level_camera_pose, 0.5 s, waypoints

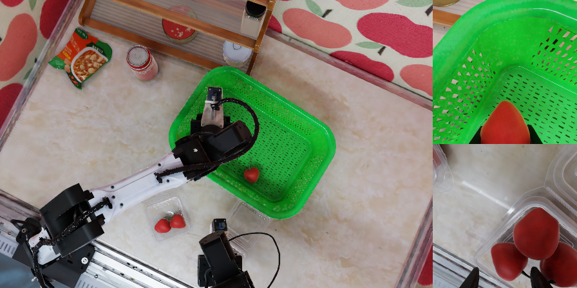R -14 913 -210, -24 97 -2, 97 24 -1, 49. L -6 896 162, 9 77 64, 99 -3 -9, 37. Camera 966, 0 100 10, 100 0 0
R497728198476597498597524499049 L499724290509577564599497491037

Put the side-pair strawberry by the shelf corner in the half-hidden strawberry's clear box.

R509705213478598497597521487055 L491702265536570561593467483035
